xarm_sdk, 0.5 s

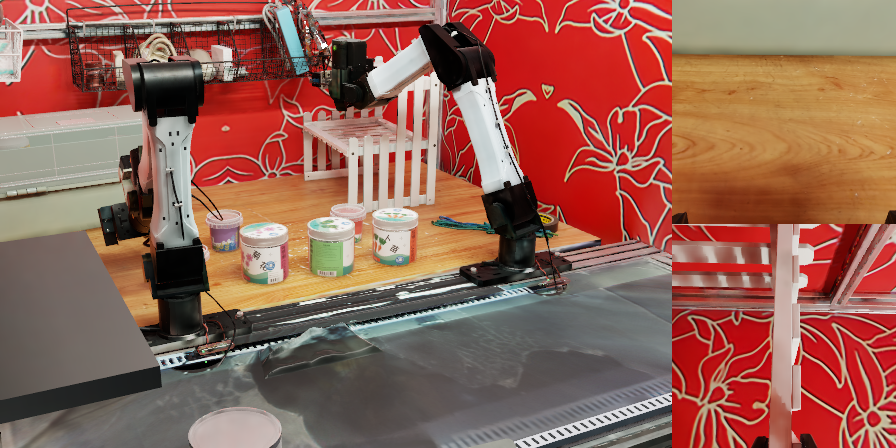R 542 -292 273, 68 -74 0, 1 1 100, 13. L 347 303 63, 88 9 -46, 11 -99 0, 91. Camera -1078 549 550, 86 -40 -33, -42 -91 0
right.set_servo_cartesian([542.4, -291.8, 272.9, 89.9, 0.7, 42.5])
right.set_gripper_position(121)
left.set_servo_cartesian([347.0, 302.7, 63.3, 179.5, -62.5, 6.7])
left.set_gripper_position(850)

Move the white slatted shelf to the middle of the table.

right.set_servo_cartesian([544.5, -291.8, 277.8, 90.5, 1.4, 43.5])
right.set_gripper_position(0)
